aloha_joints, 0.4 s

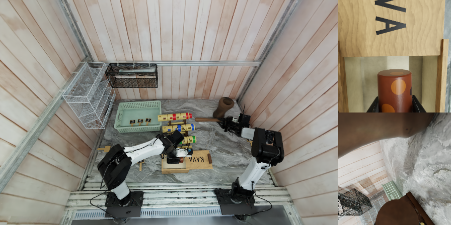R joints -15 109 55 16 -46 80, 465 -305 95, 71 56 -42, -52 3 -85, 22. L joints -50 96 65 -44 14 37, 191 11 78, -3 -33 -94, -100 0 3, 35. Camera -118 62 904, 63 -1 -77, -2 -100 0
[-0.876, 1.684, 1.128, -0.760, 0.241, 0.651, 0.37, -0.267, 1.898, 0.966, 0.272, -0.807, 1.392, 0.23]

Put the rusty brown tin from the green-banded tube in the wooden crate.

[-0.877, 1.716, 1.034, -0.620, 0.216, 0.643, 0.24, -0.267, 1.898, 0.966, 0.272, -0.807, 1.392, 0.11]
